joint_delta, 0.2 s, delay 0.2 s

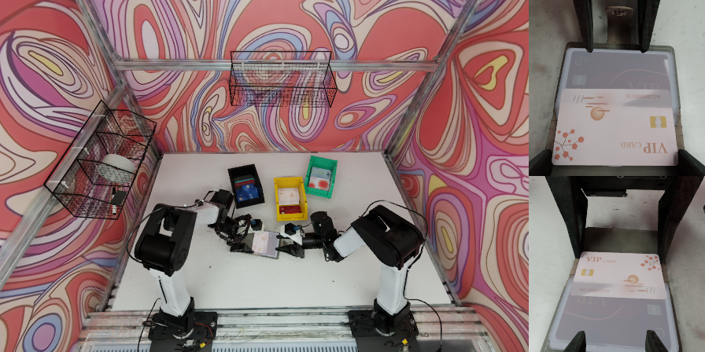R joints 32 113 32 45 -47 -27, 257 2 23, 11 92 -38, 99 -11 2, 43. L joints -18 106 54 -30 43 78, 273 101 21, -9 -68 -73, -99 14 -1, 85. Camera -130 61 878, 64 -1 -77, -1 -100 0

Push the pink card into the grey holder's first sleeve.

R498500495452524510501 L471504502521506464494
